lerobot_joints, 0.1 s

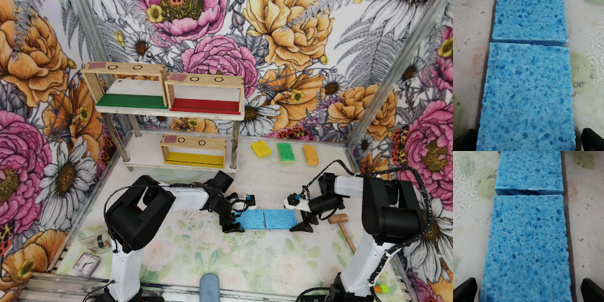R joints -7 107 57 -48 -44 -101, 286 -224 19, -2 70 -71, 100 1 -1, 94. L joints -39 113 65 -13 31 42, 282 -36 15, -1 -65 -76, -100 -1 3, 94. Camera -113 50 790, 69 -3 -72, -1 -100 4
{"right_j1.pos": -7.2, "right_j2.pos": 107.4, "right_j3.pos": 57.0, "right_j4.pos": -48.0, "right_j5.pos": -44.2, "right_j6.pos": -101.2, "right_grip.pos": 100, "left_j1.pos": -38.9, "left_j2.pos": 113.3, "left_j3.pos": 64.6, "left_j4.pos": -13.0, "left_j5.pos": 30.9, "left_j6.pos": 41.7, "left_grip.pos": 99}

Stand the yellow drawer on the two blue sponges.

{"right_j1.pos": -7.3, "right_j2.pos": 107.1, "right_j3.pos": 57.3, "right_j4.pos": -49.0, "right_j5.pos": -44.2, "right_j6.pos": -101.4, "right_grip.pos": 100, "left_j1.pos": -38.7, "left_j2.pos": 112.8, "left_j3.pos": 64.6, "left_j4.pos": -13.7, "left_j5.pos": 31.0, "left_j6.pos": 41.8, "left_grip.pos": 100}
